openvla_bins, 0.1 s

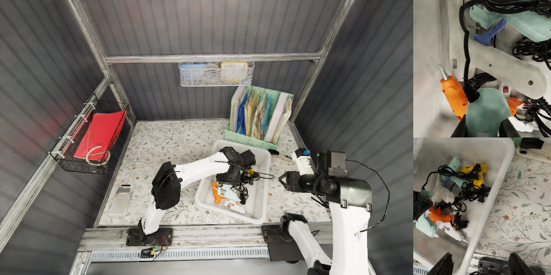R 313 163 647, -23 14 96, 97 8 22, 53. L 94 209 806, -1 51 86, 100 9 -4, 31. Camera 875, -2 -64 -77

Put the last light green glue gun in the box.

128 128 128 128 128 128 146 127 132 131 127 127 129 0
